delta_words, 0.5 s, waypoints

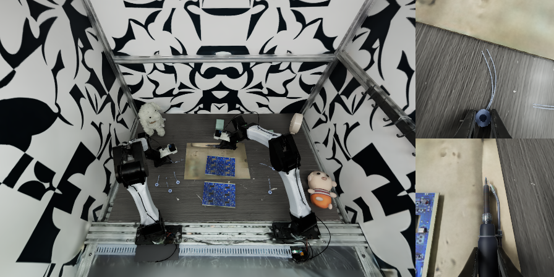R 84 878 600, -64 77 6, 9 -1 100, 23. L -222 886 502, 55 82 17, 30 -1 -96, 16. Camera 900, 0 80 60, 100 0 0

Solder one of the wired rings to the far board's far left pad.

R right 1 up 49 tipaway 0 close 23 L left 1 up 31 ccw 1 close 3
